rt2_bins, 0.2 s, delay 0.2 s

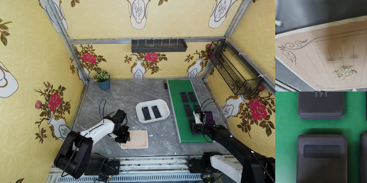R 234 -302 51, 48 -2 -88, -2 -100 1, 47. L 156 154 48, -12 -41 -91, 96 -28 0, 3. Camera -119 85 871, 64 0 -77, -2 -100 -2

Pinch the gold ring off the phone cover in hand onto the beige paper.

0 128 128 128 128 128 129 245 128 128 128 128 128 128 255
